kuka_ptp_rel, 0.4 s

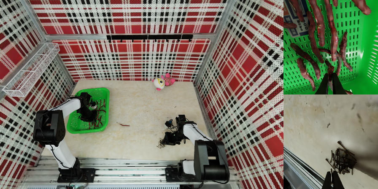R joints 0 76 33 -49 -35 -7, 173 -209 40, -3 57 -82, 8 -82 -57, 2. L joints -1 106 70 -53 10 0, 333 272 40, 2 -17 -99, -2 -99 17, 6. Camera -127 -70 878, 64 0 -77, 0 -100 0

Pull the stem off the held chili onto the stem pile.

R: PTP_REL {A1 -0.01, A2 -0.01, A3 0.10, A4 -0.11, A5 -0.01, A6 -0.01}
R: GRIP(0.0)
L: PTP_REL {A1 -0.10, A2 -0.15, A3 -0.30, A4 0.18, A5 -0.02, A6 -0.11}
L: GRIP(4.4)
